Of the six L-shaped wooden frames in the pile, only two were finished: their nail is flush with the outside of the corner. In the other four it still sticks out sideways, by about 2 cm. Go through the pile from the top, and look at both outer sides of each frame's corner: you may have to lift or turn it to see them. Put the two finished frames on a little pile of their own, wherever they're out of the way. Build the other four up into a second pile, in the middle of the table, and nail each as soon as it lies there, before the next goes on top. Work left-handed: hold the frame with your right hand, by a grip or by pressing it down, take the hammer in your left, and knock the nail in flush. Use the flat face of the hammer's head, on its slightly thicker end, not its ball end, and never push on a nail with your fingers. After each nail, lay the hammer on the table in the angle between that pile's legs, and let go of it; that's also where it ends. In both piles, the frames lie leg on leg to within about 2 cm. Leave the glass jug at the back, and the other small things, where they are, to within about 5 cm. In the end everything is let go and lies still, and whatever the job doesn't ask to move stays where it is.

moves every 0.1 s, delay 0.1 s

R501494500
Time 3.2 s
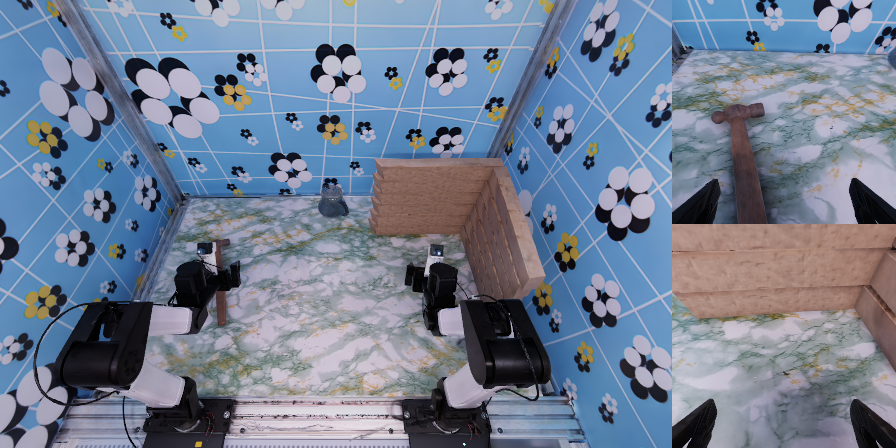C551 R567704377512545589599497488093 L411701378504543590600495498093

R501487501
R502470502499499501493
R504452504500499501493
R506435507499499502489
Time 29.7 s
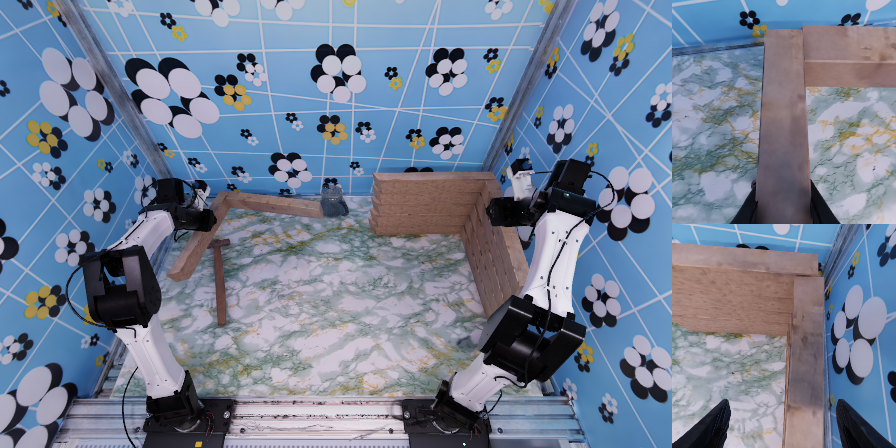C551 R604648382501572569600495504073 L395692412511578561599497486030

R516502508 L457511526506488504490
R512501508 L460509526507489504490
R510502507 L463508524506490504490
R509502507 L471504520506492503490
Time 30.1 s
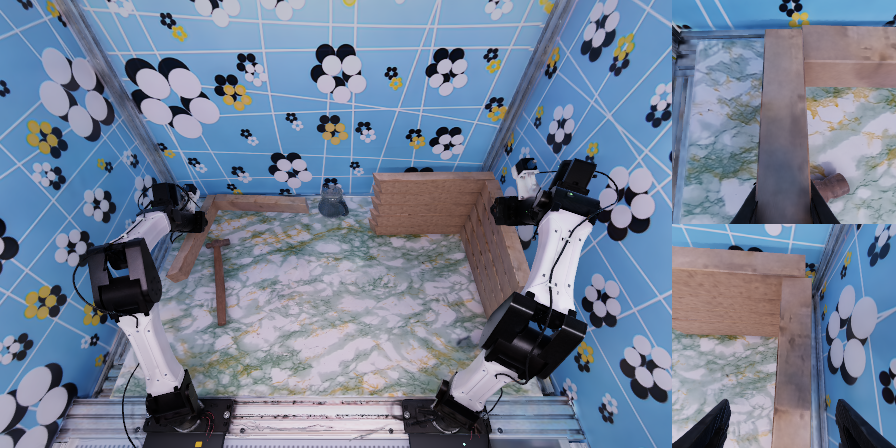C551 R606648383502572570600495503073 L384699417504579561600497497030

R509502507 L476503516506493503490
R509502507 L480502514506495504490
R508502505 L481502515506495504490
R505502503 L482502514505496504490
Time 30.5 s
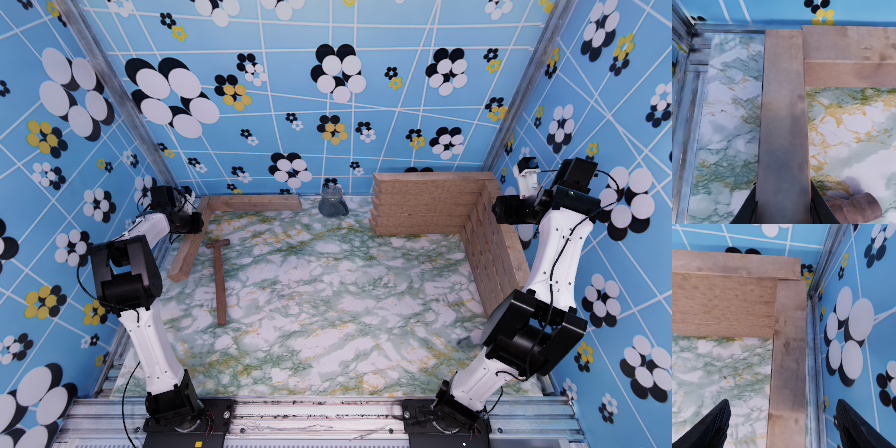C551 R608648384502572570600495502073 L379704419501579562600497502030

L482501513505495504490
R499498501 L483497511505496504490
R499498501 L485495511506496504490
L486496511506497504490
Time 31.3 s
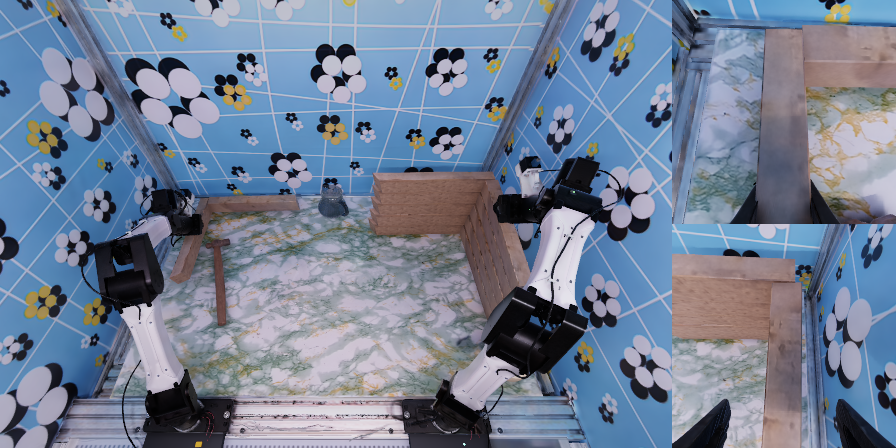C551 R609648385502571570600496501073 L376709422500578563600497504030

L489496506504497504490
L489495506504498504490
L489495506504498504490
L489496506504498504490
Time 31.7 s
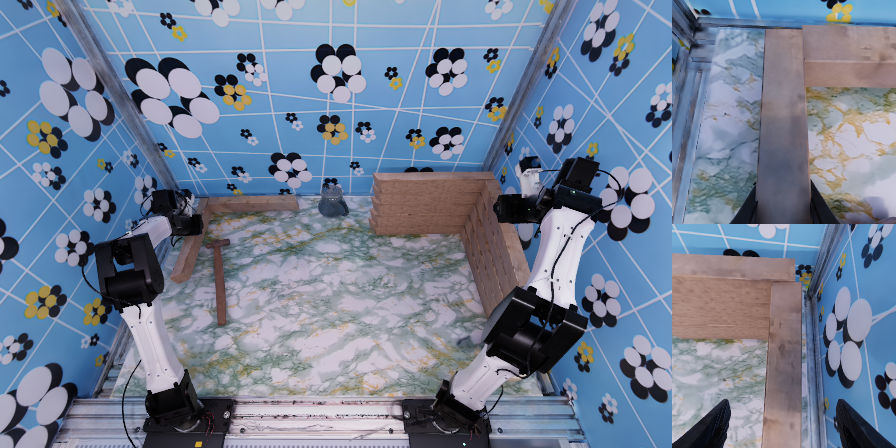C551 R609648385502571570600496501073 L376709422499578563600497505030

L490496505503498503490
L493497504502498503490
L496499502
hold
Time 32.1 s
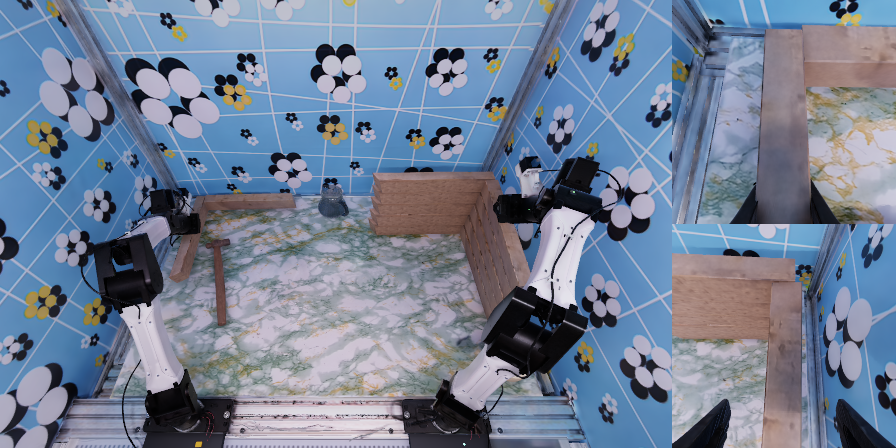C551 R609648385502571570600496501073 L373708423496576565600500507030

hold
L502499501
L502499501
L502499501
R500507506 L500502501
R500514512 L498504501
R501522520500499500495 L497509501
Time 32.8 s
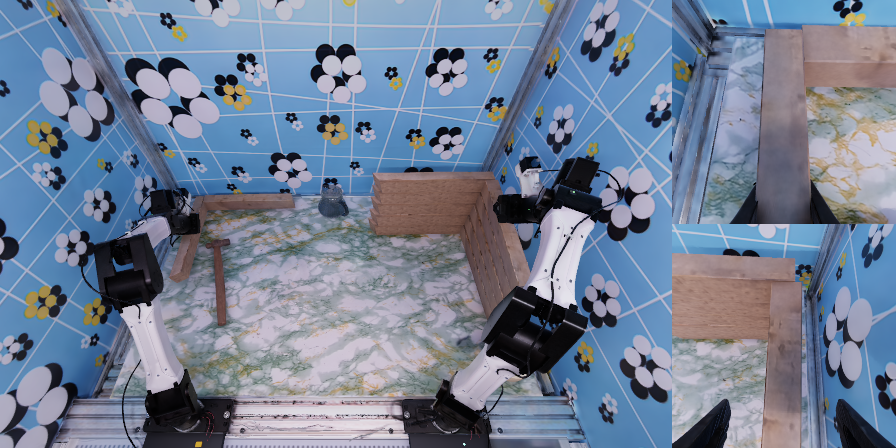C551 R609649385502571570600496501073 L373708423495576565600500507030

R502527523500500500495 L496512500
R499527521 L495513499
R498524518499500500493 L496513497
R499518515499500499493 L496514496
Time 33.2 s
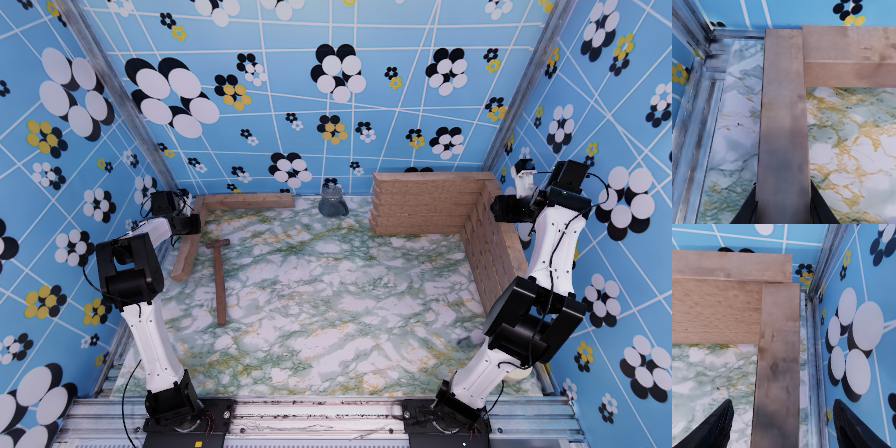C551 R610655391501571570600497501067 L373710424496575566600500507030

R499516513 L496514495
R499516511 L496514494
R498513508 L496514493
R498513507 L496513492497500501490
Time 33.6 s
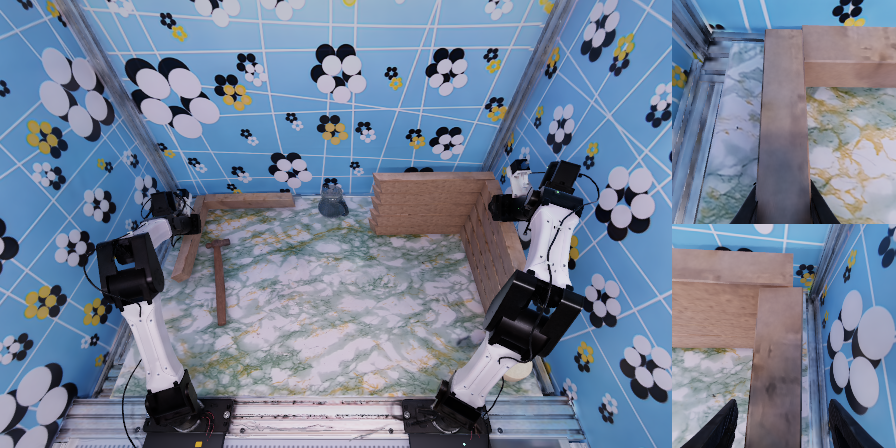C551 R611658394501571570600497502062 L373710425496574567600499506030

R498513507 L497513492497500501490
R497516507 L497513492497500501490
R497517507 L497513491496499500490
R497516506 L497513491496499500490
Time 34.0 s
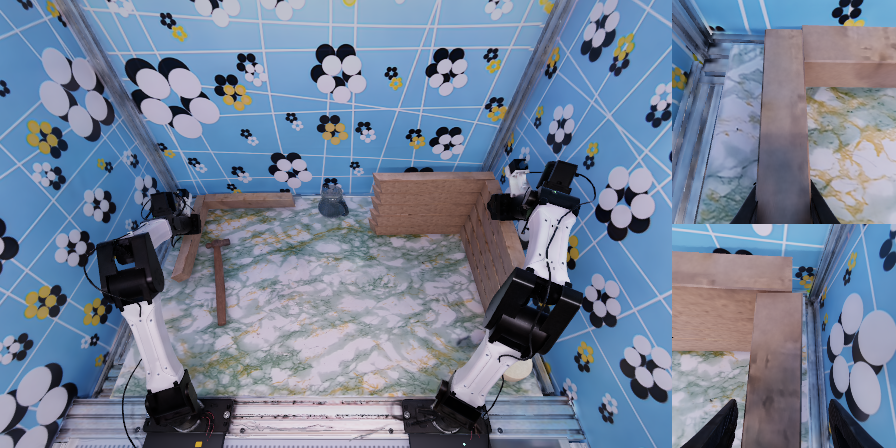C551 R611659396501571571600496502062 L372710425496573568600499506030

R498513504 L497512491496499501490
R497511502 L497511492496500501490
R497510501 L497508493496500501490
R497510501 L497507495496500502490
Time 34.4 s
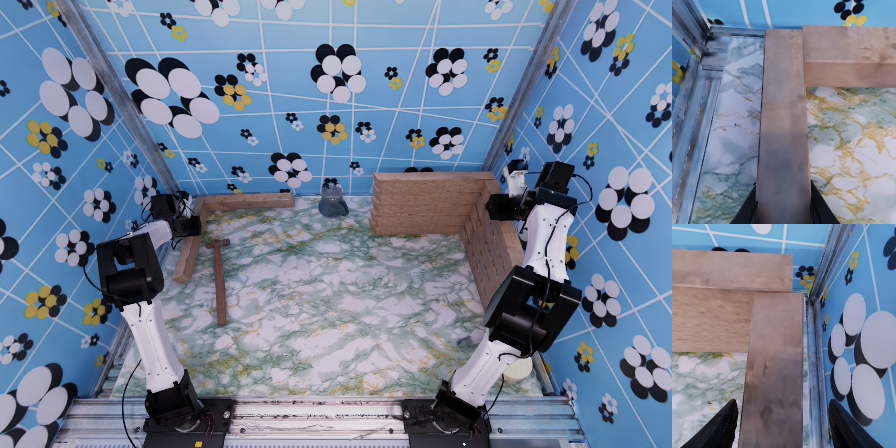C551 R611660397501571571600496502062 L372712425497574568600498507030

R497510500 L497507495497500502490
R497508500 L498506495497500502490
R499505500 L498506495497501502490
L498506495497501502490
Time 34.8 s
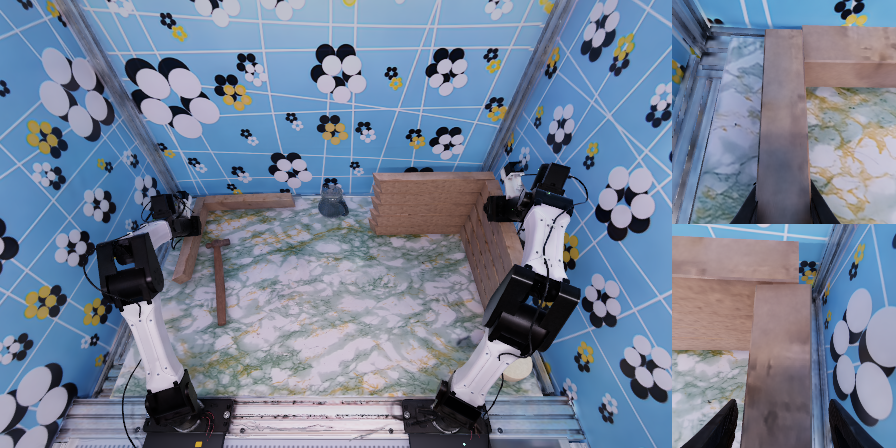C551 R610662397502572570600496502062 L372712425497574568600498507030

L498506495497501502490
L499506495497500502490
L499506496497500502490
L499506496497500502490
L499506496497500502490
L499505496497500502490
L499505496497500501490
L499505496497500501490
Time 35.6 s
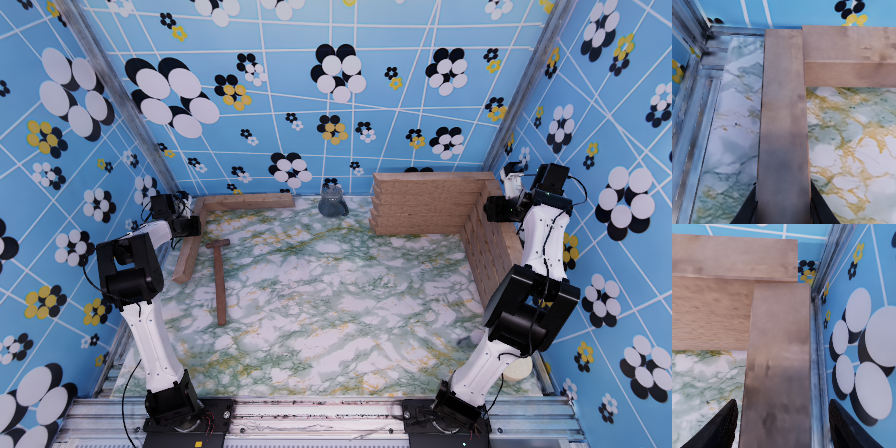C551 R610663397502572570600496501062 L372712424497574567600498507030

L499504496
L499504497
L499503498
L499503498
L499503498
L499503498
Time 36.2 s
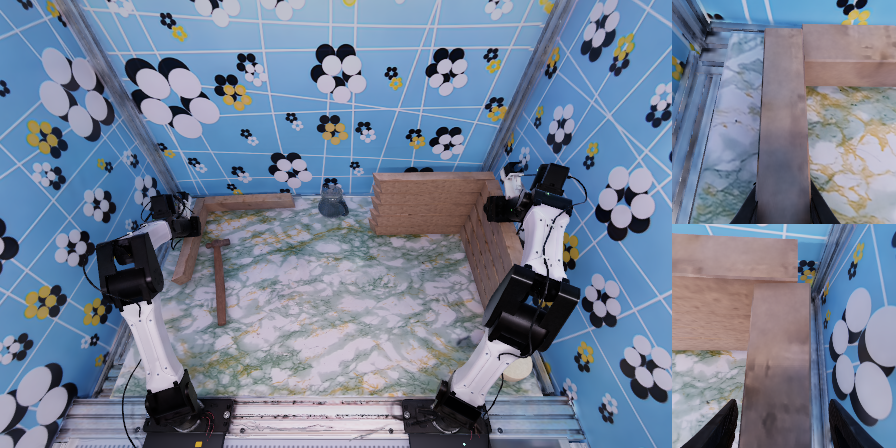C551 R610663397502572570600496501062 L372712424497574567600498507030

L499503499
L499502499
L500502499
L500502499
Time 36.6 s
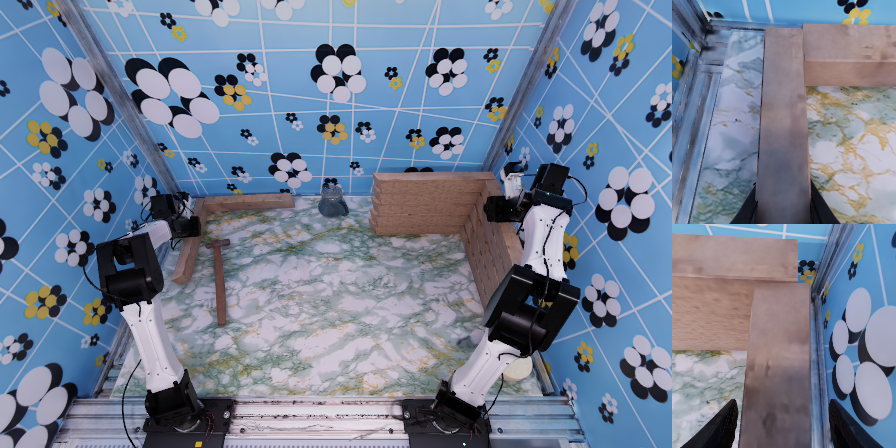C551 R610663397502572570600496501062 L372712424497575566600498507030

L499502499
R499500500500500500460 L499502499500501502540
R499500500500500500460 L500502499500501502540
R499499500501500500460 L502501500501500498539
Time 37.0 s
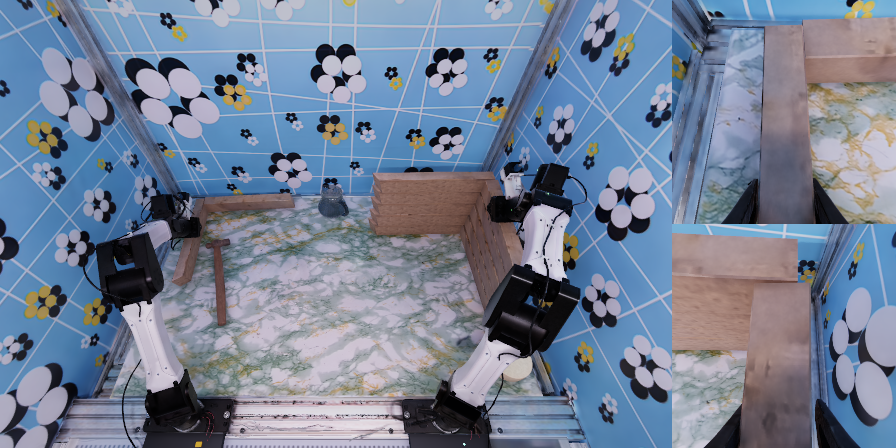C551 R610663397502572570600496501039 L371713423493576565600504505052

R500499499501501500465 L509498504503498491510
R500499499501501500465 L512498505504497488505
R500499500500501500465 L512498505504496488500
L511498505504496489500
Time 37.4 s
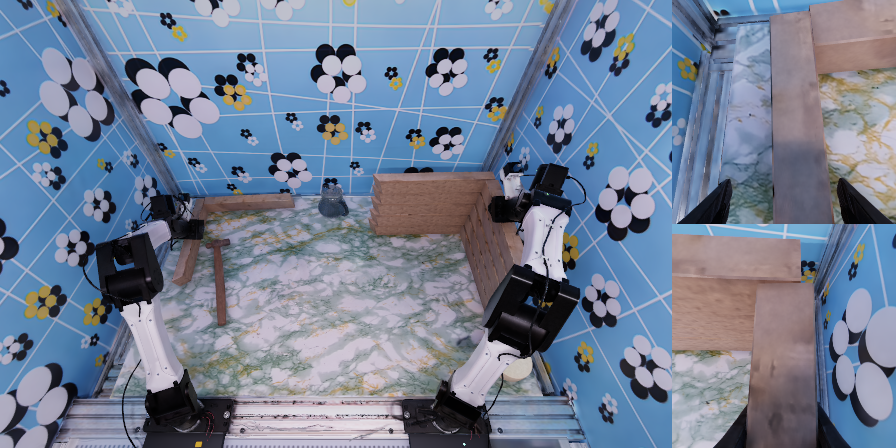C551 R610663397502572570600495501035 L369713422491577564600509503076

L509498504503496490500
L507498504503497492500
L504498503502497495500
L502499502501498497500
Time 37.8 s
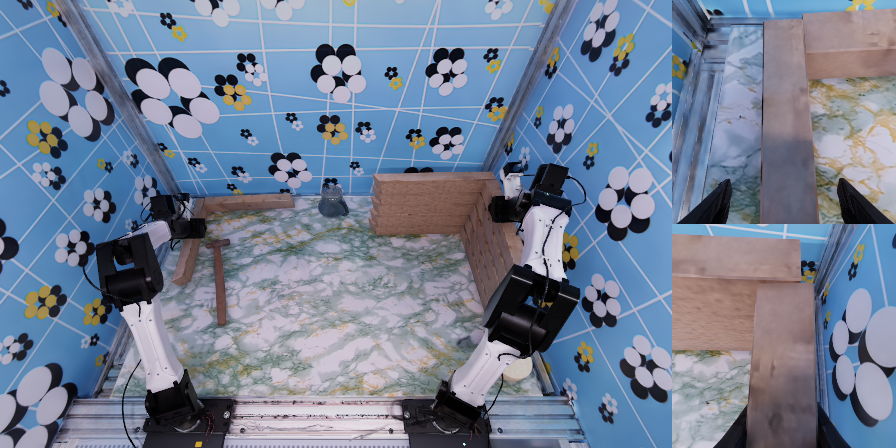C551 R610663397502572570600495501035 L371713423495576565600502505076

hold
L500494498
L500488496
R500489499499500501490 L501474491
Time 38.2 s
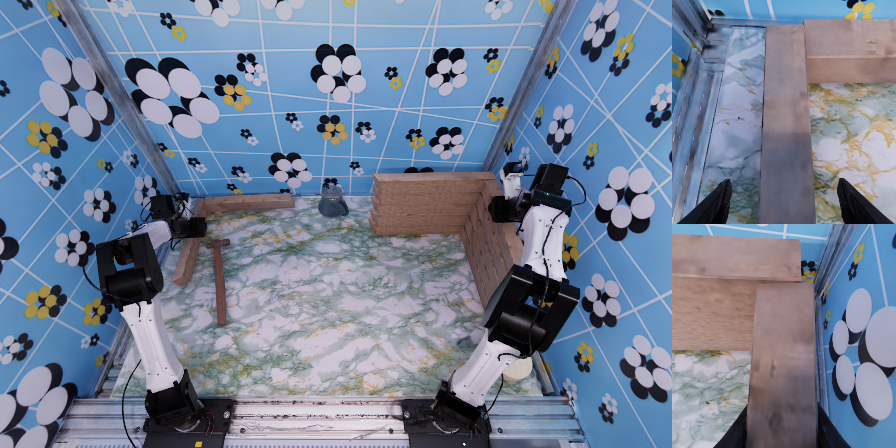C551 R610663397502572570600495501035 L371713423496575566600499507076

R500479499497501501490 L503461485
R499464498496501501490 L508453477500499501500
R499451496495501501490 L512447474501498502500
R498444495497500501490 L512451474501497502500
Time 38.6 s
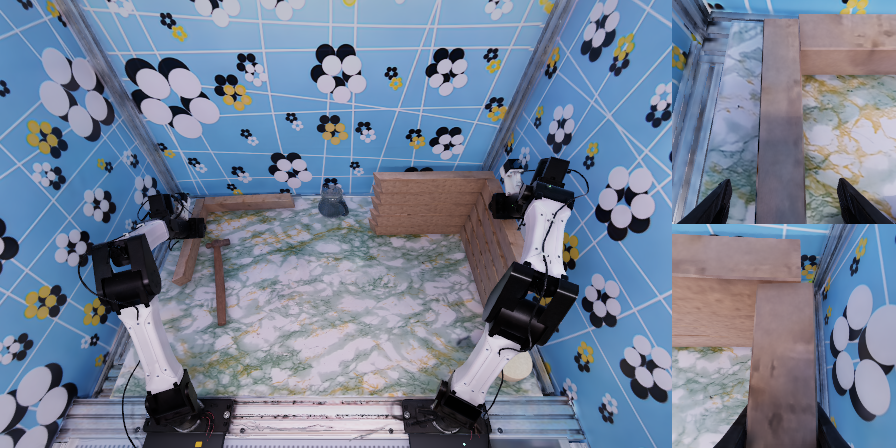C551 R610661398502576565600497501035 L373709419497577564600498507076

R495442493 L516466470499496502495
R491445490503498501490 L521481464497495502495
R488453488503498502490 L523489461496494502500
R490463492504498501490 L523488463498493502495
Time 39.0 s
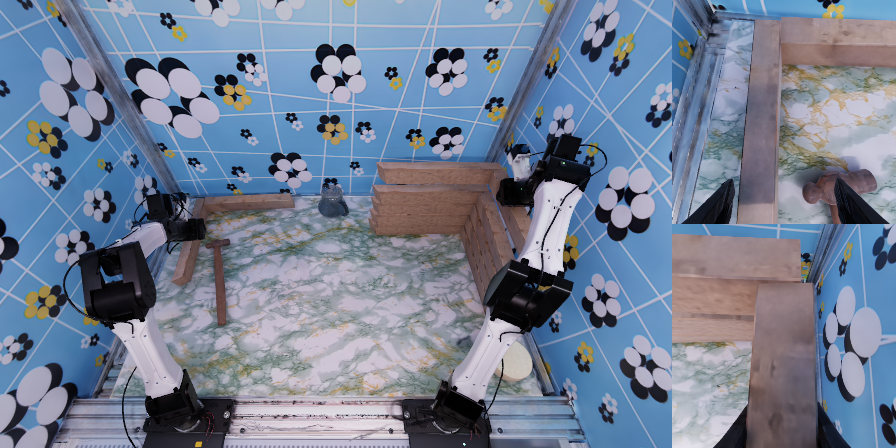C551 R611650397503580559600497499035 L380702409496578562599497510072

R492473494505498501490 L520485465500492503500
R492479496505497501490 L519485466501492503500
R494476500507497500490 L511483478502493504500
R495473504510497499490 L510484479502493504500
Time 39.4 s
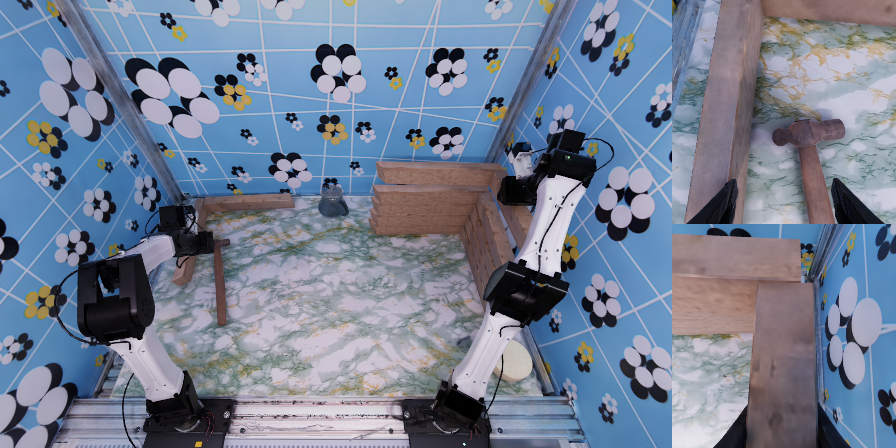C551 R610650394502583555600498499035 L389704397494582558599497515068

R496470505511497499490 L512486476501493504500
R496471504511497499490 L516490469500493503500
R495472504511497499490 L512488476501494503500
R494481503508497500490 L508488479501493503493
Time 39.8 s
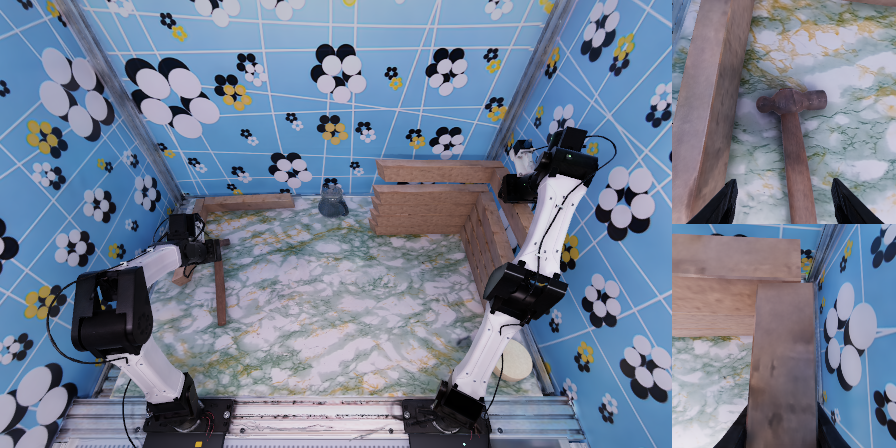C551 R610647395502581558600498500035 L396704389492582556598497519068

R496486501505498500490 L505490482501493504493
R497489499504499500490 L505491481500494504500
R498492499 L505490483500495504500
R499494499 L502490486501496503500
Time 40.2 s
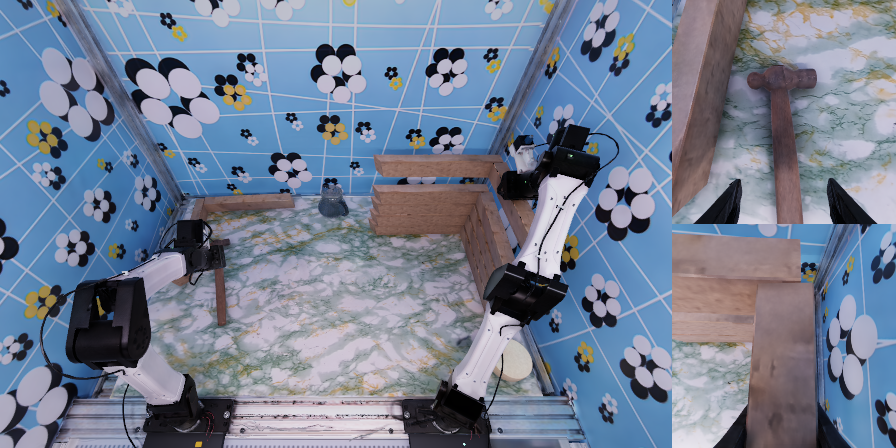C551 R609644396500579562600498502035 L400704383489583555597498523061

R500497500 L499491487500496503500
R501502501 L499492487500496504500
R502506501 L499492488500497504500
R502506501 L500492488499497504500
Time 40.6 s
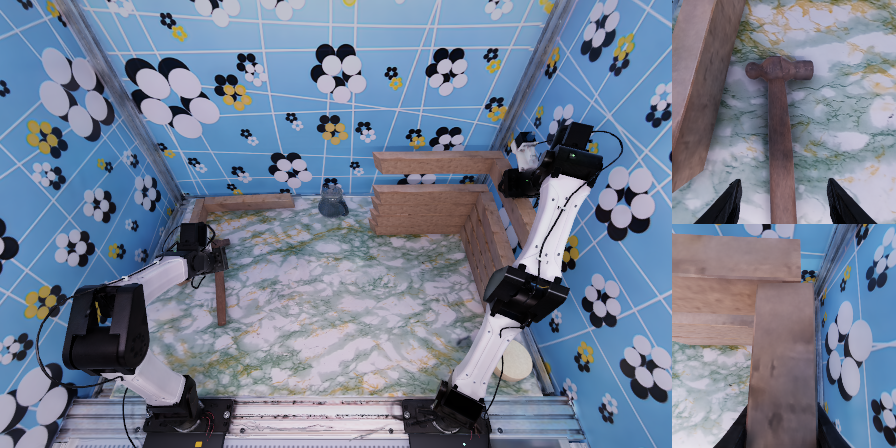C551 R608641396500577564600498502035 L402704381488583555597497525061

R502506501 L499492488499497504500
R502504500 L498492489499497504500
R502503501 L496492490500498504500
R502502500 L494492492500498504500
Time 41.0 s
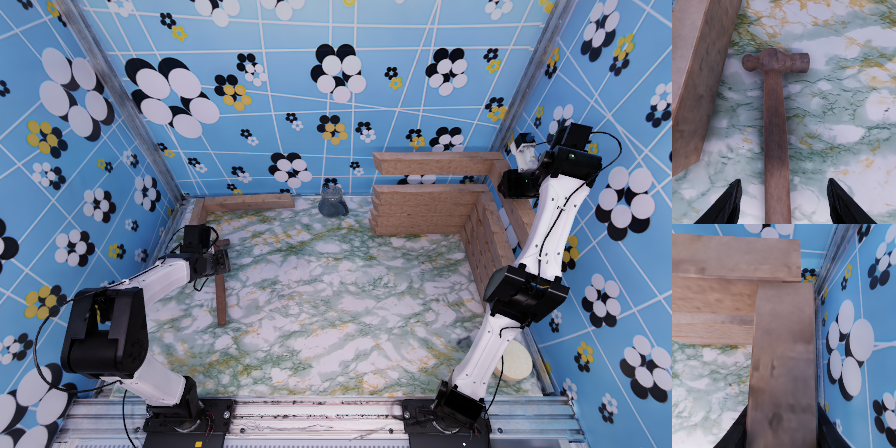C551 R608642396500578563600498502035 L404704379488583554597497526061

L494492494500498504500
L494491495500499504500
L495491495500499504500
L496492496500499503500
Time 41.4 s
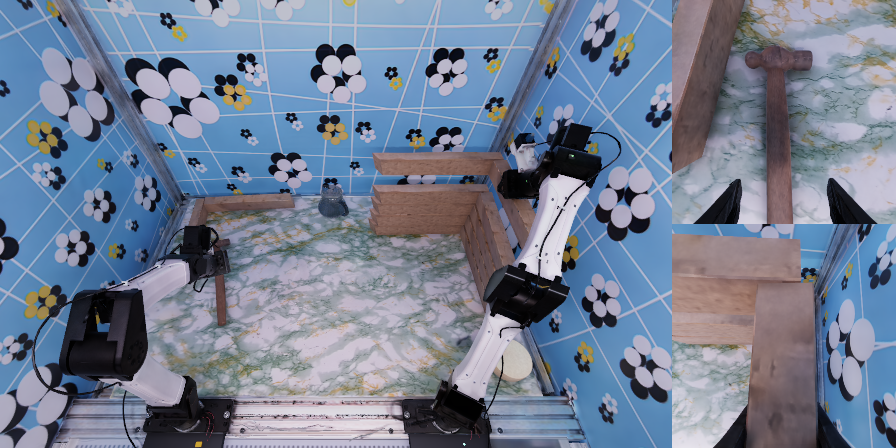C551 R608642396500578563600498502035 L403704378486583554596498527061

L497496497
L498499498
hold
hold
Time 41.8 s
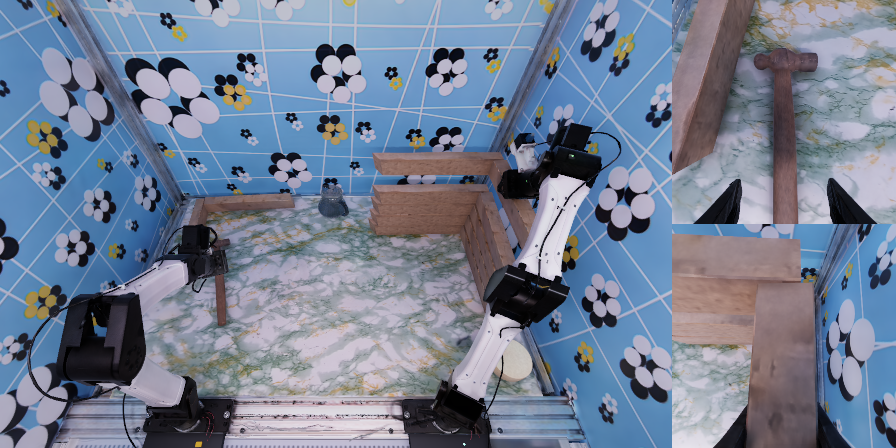C551 R608642396500578563600498502035 L402702377484583554596500528061

hold
R501503500 L500499502
R501504500 L500499502
R501504500 L500499502
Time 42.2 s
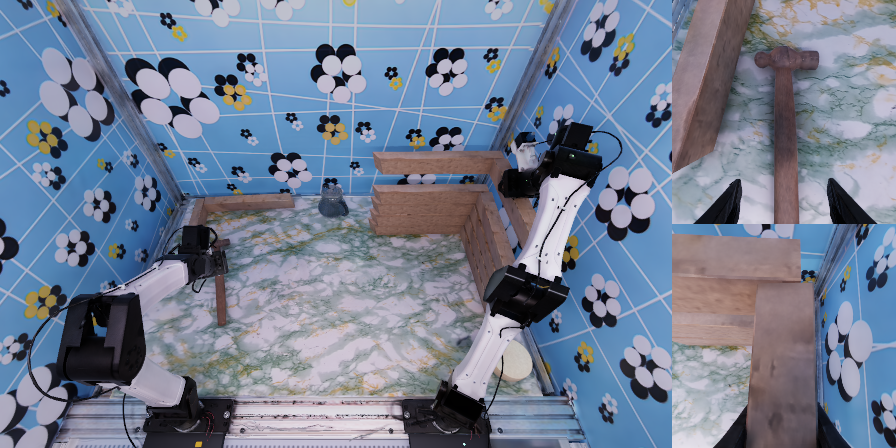C551 R608642396500577564600498502035 L402703377484583554596501528061

R501504500 L501499502
R501504500
R501504500 L500499502
R501504500 L500499502
R501503500 L500499502
R500503500 L501499502
R500503500 L501499502
L500499502
L500499502
hold
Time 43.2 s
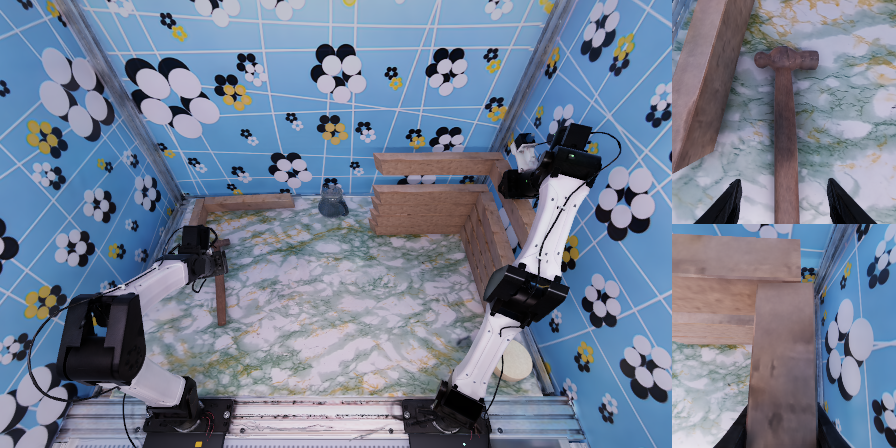C551 R609643396501578563600498502035 L402703377484583554596501528061

L501499502
R493500498500499500490
R487500497500497500490
R473500494500493499490
R461490491503489498490
R462478493507489496490
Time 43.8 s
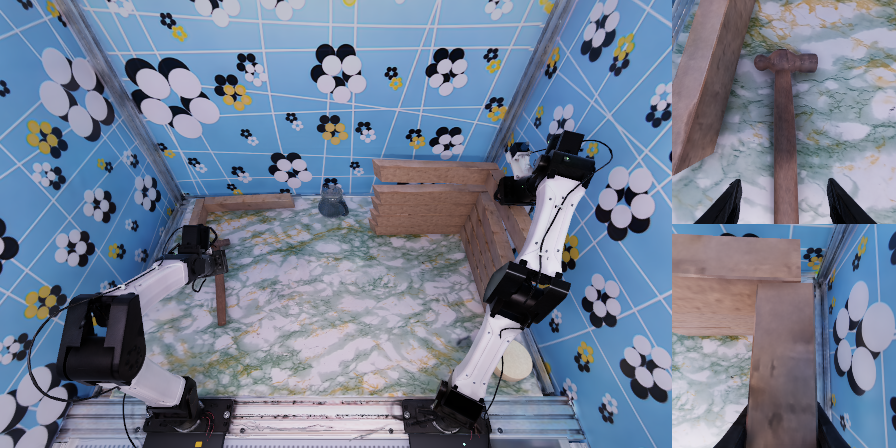C551 R607650394497582557600502502035 L402702377484582554596501528061

R455472495510486496490
R454475496510485496490
R450483495508483498490
R445487496507482498490
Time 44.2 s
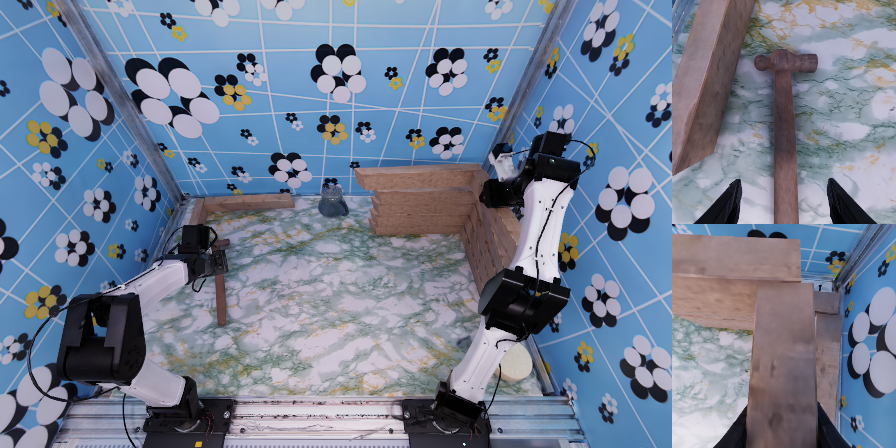C551 R595648392494581558599500511035 L402702377484582554596501528061

R443488498507481499490
R443488498507482500490
R444487500507482500490
R444487500507482500490
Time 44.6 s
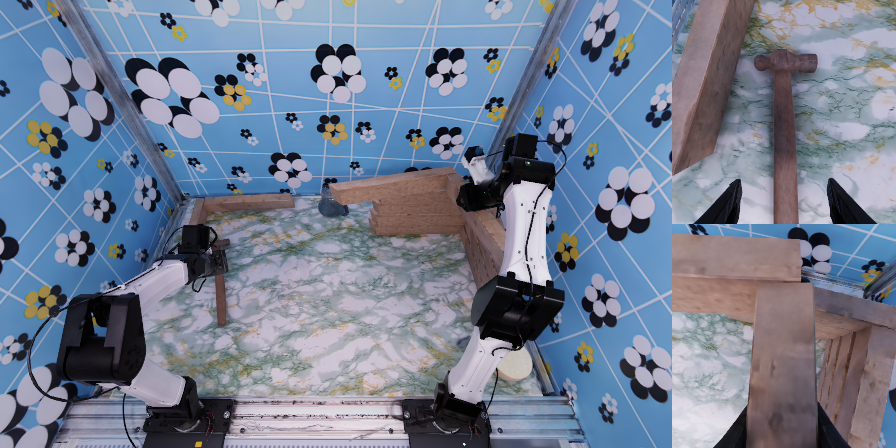C551 R580649391486582556597499526035 L402702377484582554596500528061

R444488500507482501490
R444489500507482501490
R445489500506482501490
R445488501506482502490
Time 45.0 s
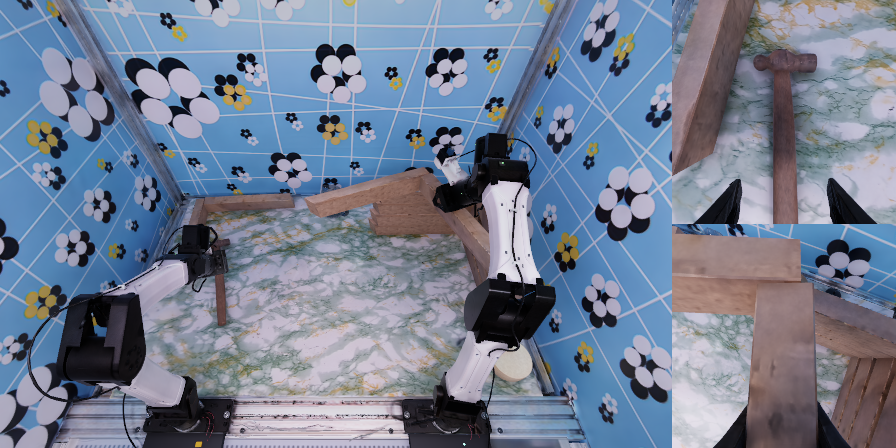C551 R565650393478581554592499539035 L403702377484582554596500528061

R445489502506482502490
R445491505506483502490
R447493508506483502490
R448499511505484502490
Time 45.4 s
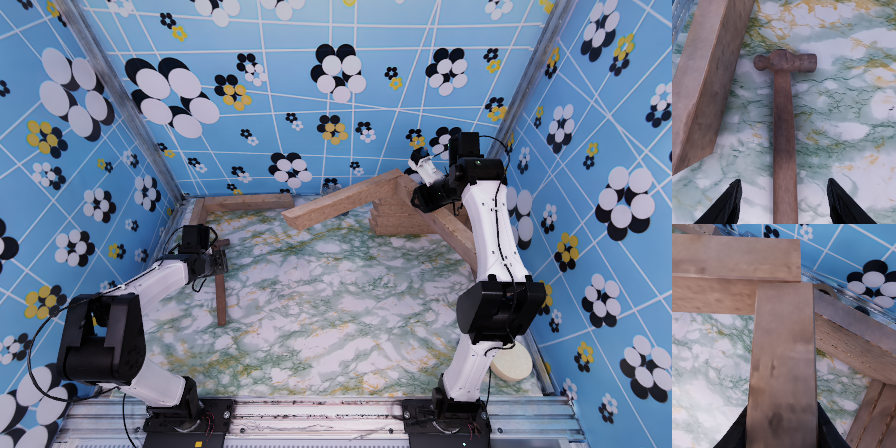C551 R550650393471581551586499551035 L403702377484582554596500528061

R450506514505484502490
R454509514504485502490
R457515514504486502490
R458521513504487503490
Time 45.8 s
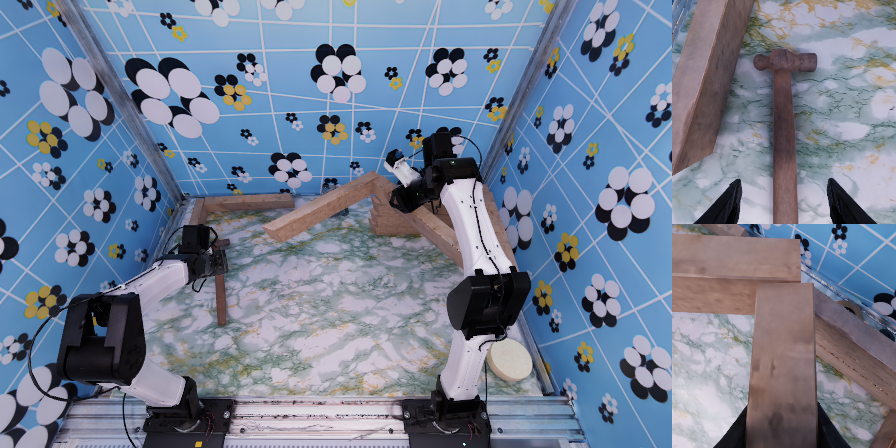C551 R537653396465581548579498561035 L403702377484583554596500528061

R460524512504487503490
R460531511503487503490
R460533512503487503490
R460534512503487503490
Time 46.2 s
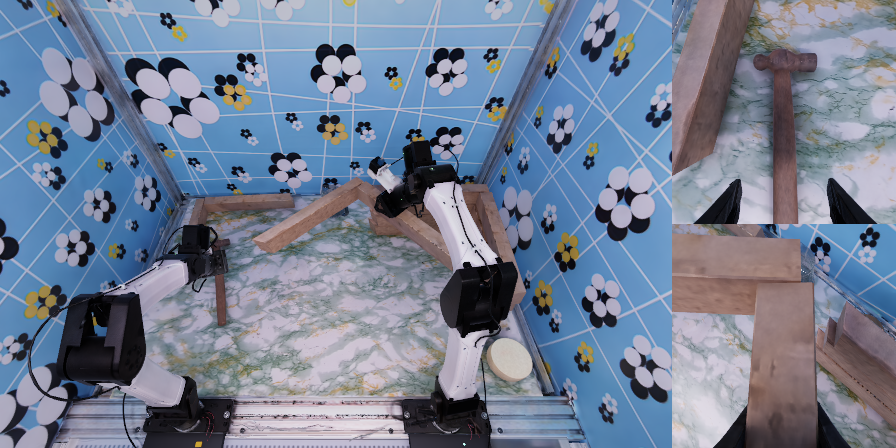C551 R528662399461580545574498567035 L403702377484583554596500528061

R460535512503487503490
R460534512504487503490
R461533510504487503490
R465535508503488503490
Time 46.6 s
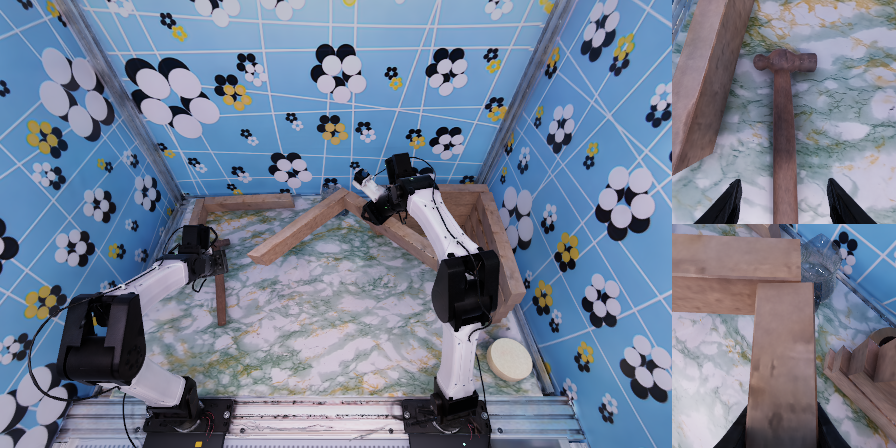C551 R519674402458580542569498573035 L403702377484583554596500528061

R469537506503489503490
R473537505503490504490
R478540503503492504490
R481541501503492504490
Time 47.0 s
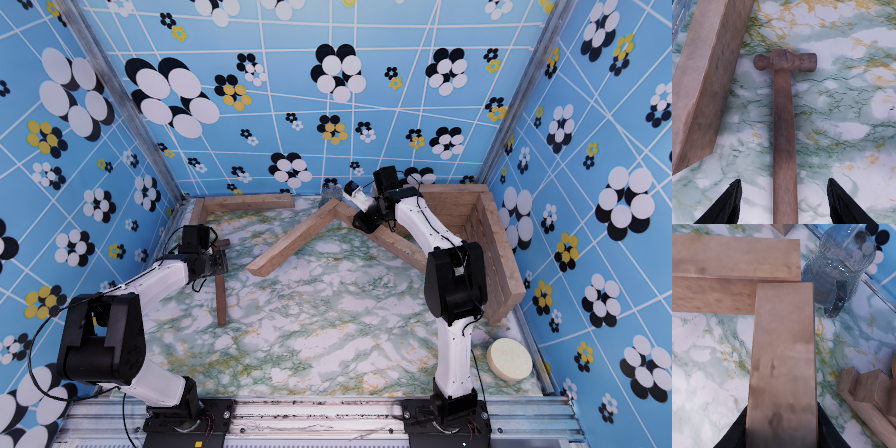C551 R514687404456581540565498576035 L403702377484583554596500528061

R482538500503493503490
R483526500504493503490
R483520500504493504490
R484517500504494504490
